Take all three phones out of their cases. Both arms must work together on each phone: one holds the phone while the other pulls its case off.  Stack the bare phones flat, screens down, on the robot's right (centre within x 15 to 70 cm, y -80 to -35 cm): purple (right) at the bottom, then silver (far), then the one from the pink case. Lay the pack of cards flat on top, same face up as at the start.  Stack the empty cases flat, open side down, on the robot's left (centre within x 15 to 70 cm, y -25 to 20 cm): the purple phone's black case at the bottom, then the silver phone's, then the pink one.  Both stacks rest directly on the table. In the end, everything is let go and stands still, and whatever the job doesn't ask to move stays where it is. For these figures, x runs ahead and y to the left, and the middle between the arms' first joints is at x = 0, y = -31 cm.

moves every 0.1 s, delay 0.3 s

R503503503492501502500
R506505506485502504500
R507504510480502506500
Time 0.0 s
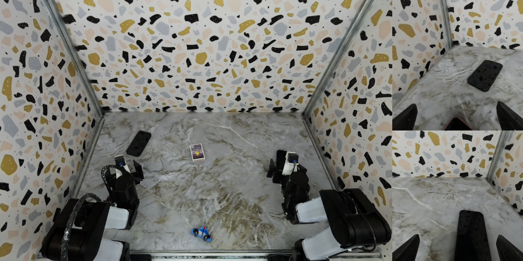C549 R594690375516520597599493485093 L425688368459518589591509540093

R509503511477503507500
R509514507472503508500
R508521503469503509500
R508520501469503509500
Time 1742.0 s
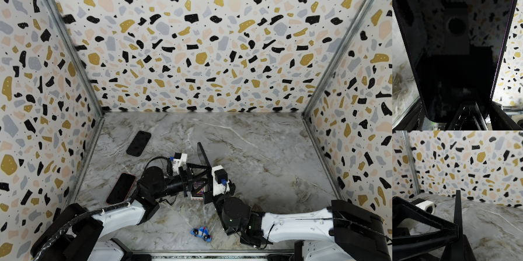C549 R511658346468500595595500532008 L512663344595501532500400502074

R499496520501501500493 L497495520500499500490
R499496522501500500493 L497495522
R500496516 L498494516
R500496514 L499494514500500500490
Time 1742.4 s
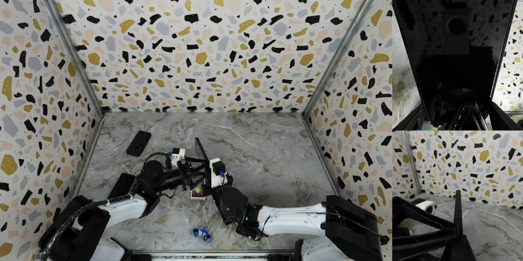C549 R510659352466501594594500534008 L511664350594501534500400503074

R500495514 L499494514
R500495516 L498494515500500500490
R500496516501502499493 L498494516
R500495515 L498494515500499500490
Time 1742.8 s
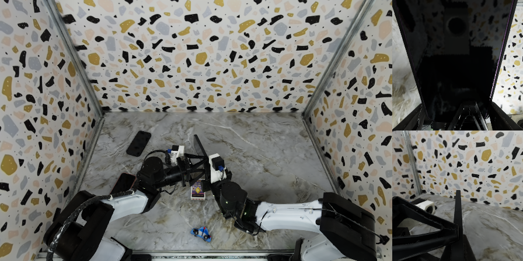C549 R509659356464501593593500536008 L510664354593502535501400503074

R500496515501501499493 L499494515
R501496512 L500494512
R502496510 L500494510
R502496508 L500494507
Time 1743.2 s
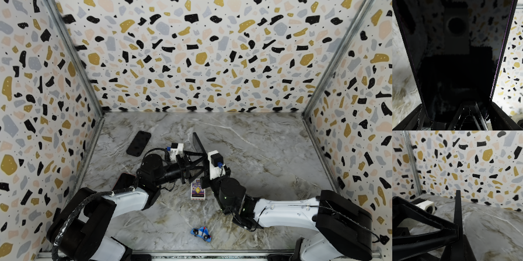C549 R508659359463501593593500537008 L509664356593502536501400503074

R502496507501503499493 L500494507
R503496507501503499493 L500494507
R503496507501503499493 L500494507
R502497506 L500495506
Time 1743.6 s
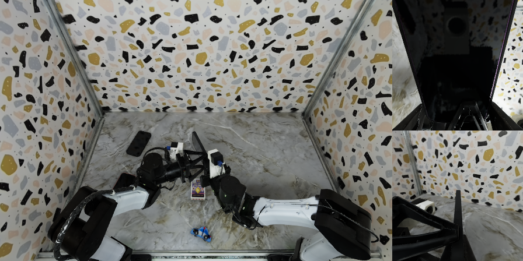C549 R508659360463501593593501537008 L509664357593502537501400503074

R502499504 L500497504
R501501502 L500499502
R502502501
R502502501
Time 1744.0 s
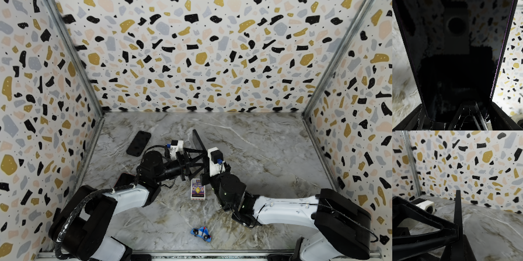C549 R508658361463500593593500537008 L509663359593501536501400502074

R501502501
R501502501
R501502501
R501502501
R502502501
R501502500
R501502500
R501502500 L501500500500500499514
R501502500 L501500499500500499512
L501500499500500499510
R502492500501501506493 L500496499503500499500
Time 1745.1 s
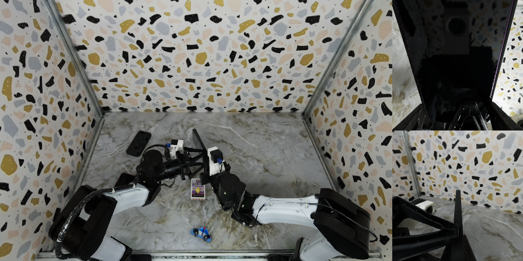C549 R508658361464500593593500536008 L509663359593502536501400502074

R502488500501501509493 L499492499505500499500
R502489500501501509493 L499492499505500499500
R502489500501501509493 L499492499505500499500
R502489500501501508493 L499492499505500499500
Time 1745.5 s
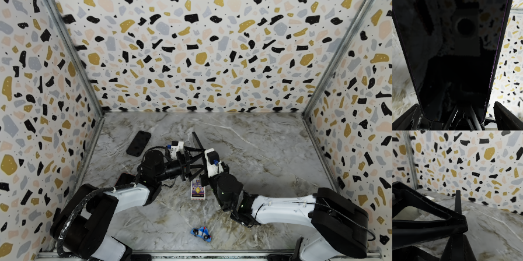C549 R508661361464504593593492536009 L510665359593504537501400507086

R501490499501500506493 L499493499504500499500
R500492499501499505493 L499495499503500499500
R499493498501499503493 L499496499
R498494498 L499497499
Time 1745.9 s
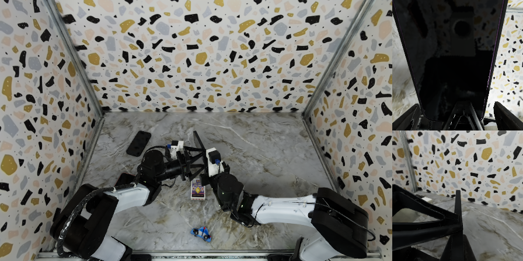C549 R509661362466503594594496535009 L510664359593503537501400505086

R497494498501497502493 L500502499
R495488498502497504493 L501515500494501503500
R495487498503497505493 L501522501491501505500
R495487498503497505493 L501522501491501505500
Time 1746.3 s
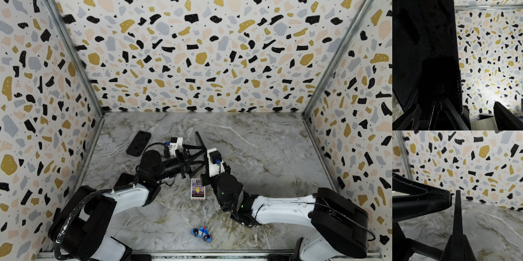C549 R510662362468504594594496533009 L509658359593496537497400496086

R496487498503497505493 L501521501492501504500
R497488499503498504493 L501517501493501503500
R498490499502499504493 L501513500495500502500
R500492499 L501507500497500501500
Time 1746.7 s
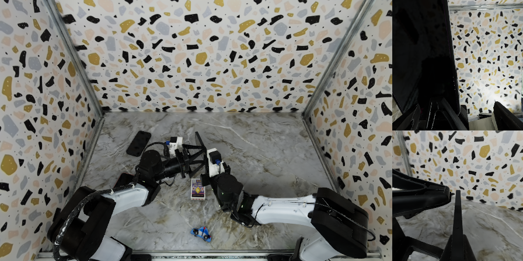C549 R509662362467504594594496533009 L509659359593497537498400497086

R500494500 L500503499
R500496500
R500498500
R500498500
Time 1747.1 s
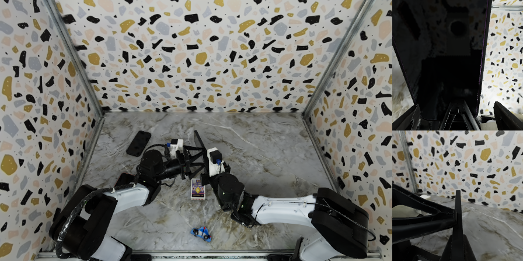C549 R509660362465502594594498535009 L509662359593501536500400502086

R500498500
R500498500
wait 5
L498502505
L496502511
L494502515
L492501520
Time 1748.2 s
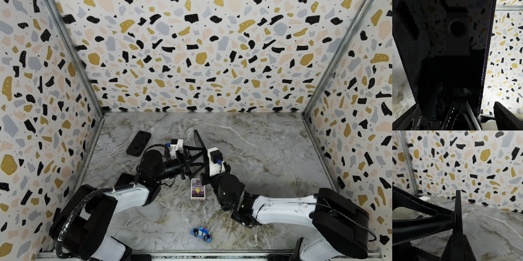C549 R509659362466501594594498535009 L509662359593500536500400502086

L494493519
R499502500 L497487516503502499500
R499503500 L498487513504502499500
R499503500 L499489509503502500500
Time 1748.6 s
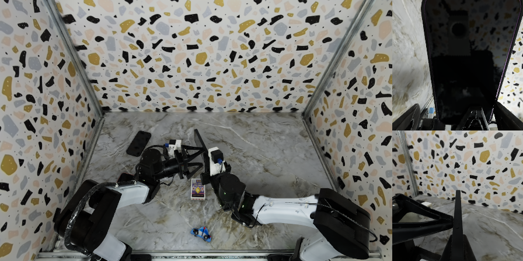C549 R509658362466500594594499534009 L507666363592503538501400506086

R498503500 L499489509503502500500
R499503500 L499488510503502500500
R499502500 L498489512503501499500
R499502501 L497490512503501500500
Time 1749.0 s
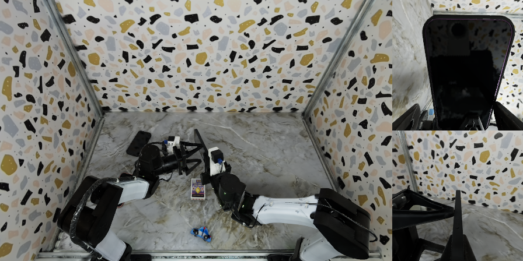C549 R509658362466500594594500534009 L506665366593502538500400505086

R499502500 L498491509503501500500
R499502500 L500488507504502499500
R499502500 L501489505504502499500
R499502501 L501489504504501500500
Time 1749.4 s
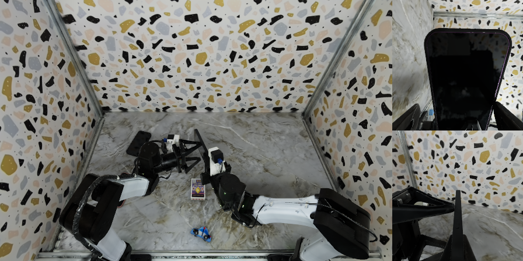C549 R509658362466500594594500534009 L505665369593503538501400506086

R499502501 L500487504504501499500
R499502501 L500486504505501499500
R499503500 L500488503504501499500
R499503500 L500493502
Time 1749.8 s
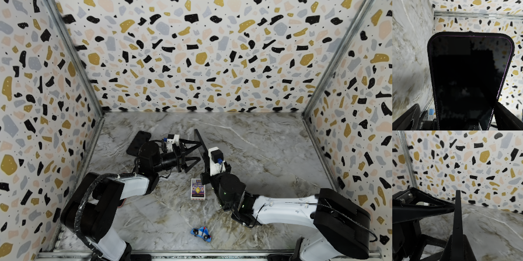C549 R509658362466500594594500534009 L505666369593503537501400506086

R500503500 L500497500
R500503501
R500503501
R499503500
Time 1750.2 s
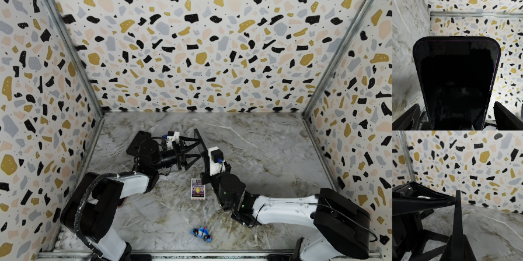C549 R509658362466500594594500534009 L505663370593501536500400504086

R500502500
hold
hold
hold
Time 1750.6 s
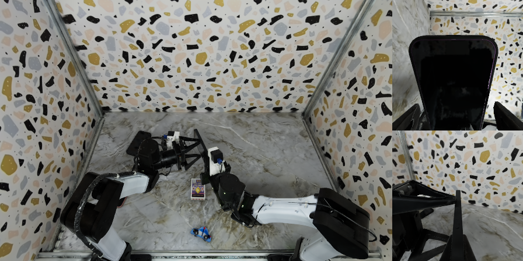C549 R509659362466501594594499534009 L505663370593501536500400503086

hold
L502500501
L503502501
L503502501
L503502501
L503503501
L502503502
L502503502
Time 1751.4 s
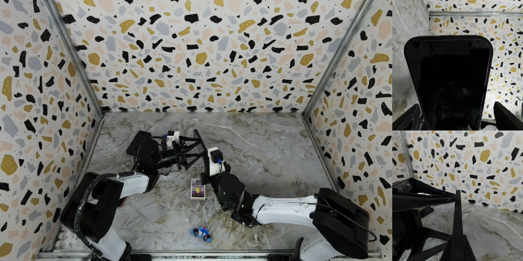C549 R509659362466501594594499534009 L505662370593500536500400502086

L503504501
L502503501
L501502501
hold
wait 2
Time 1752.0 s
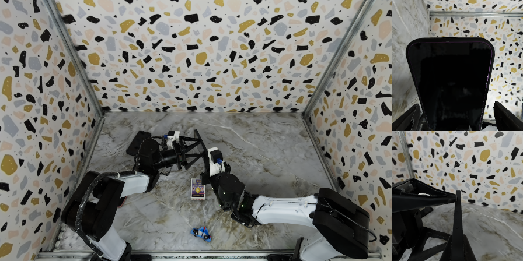C549 R509659362466501594594499534009 L505663371593501536500400503086

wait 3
L500500500500500500464
L500500500500500500464
L500499500501500500476
L500499499501500500477
L500499499501500500477
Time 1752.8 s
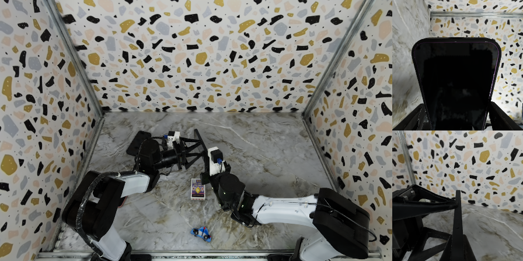C549 R509659362466500594594499534009 L506664371593501536500400503074

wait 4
R500501500500500499527
R499501500500499499527
R499502500500499499520
R500502500
R501502500
R502502500
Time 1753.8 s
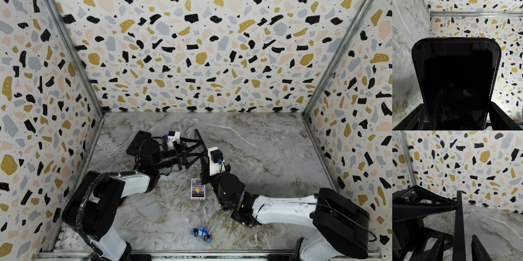C549 R509658362465500594594499535033 L506664370593501536500400503074

R502502500
R501502500
R501502500
R501502500
R501502500
R501502500
R501502500
R501502500
R501502500
R501502500
R501502500
R501502500
R501502500
R504502491
R508502482
R510503474
R511504471
R511509478499494499500
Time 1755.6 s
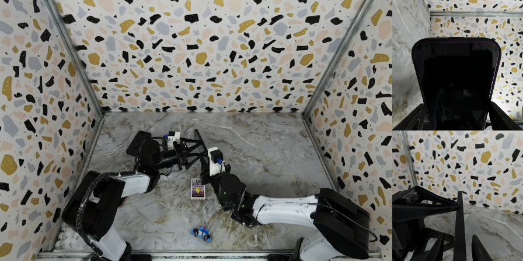C549 R509658361465500594594499535033 L506664370593501536500400503074

R513514485499488498500
R510516492499481498500
R505514495499476499500
R499512494500474500500
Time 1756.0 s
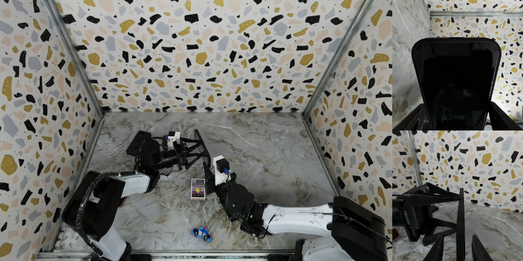C549 R512658352461499592592500539033 L506664370593501536500400503074

R494509492500473501500
R492507490501475502500
R492504489501476502500
R494503489501476503500
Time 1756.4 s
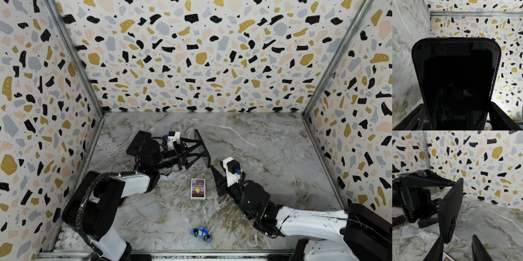C549 R518663352446502584584499554033 L506664370593501536500400503074

R495502489502477503500
R495500490502482503500
R493499489502487502500
R492499491501491501500
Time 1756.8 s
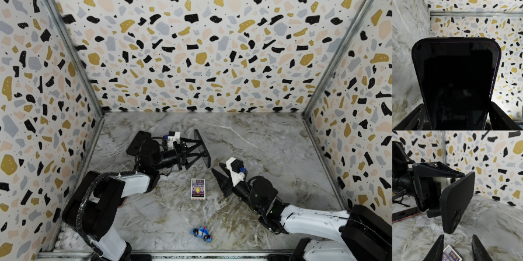C549 R519666352431503572572501569033 L506664370593501536500400503074

R495501495501495501500
R498501497501497501500
R499501499
R499503500
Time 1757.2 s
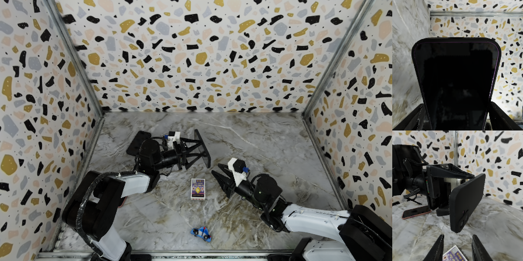C549 R518665350423502564564501577034 L506664370593501536500400503074

R499504501
R500504501
R501502500
hold
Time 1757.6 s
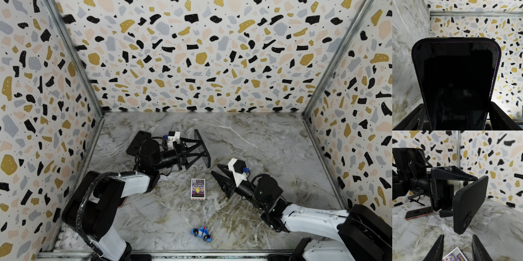C549 R517665349421500562562501579034 L506663370593501536500400502074

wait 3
R497500503500500500492
R494500506500500500492
R491500508500500500495
R489496510
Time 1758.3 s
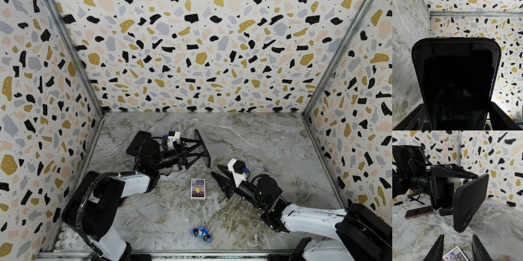C549 R517666349421500562562501579032 L506663370593501536500400502074

R488489510
R488484510503500503500
R489485508503500503500
R489486508503500503500
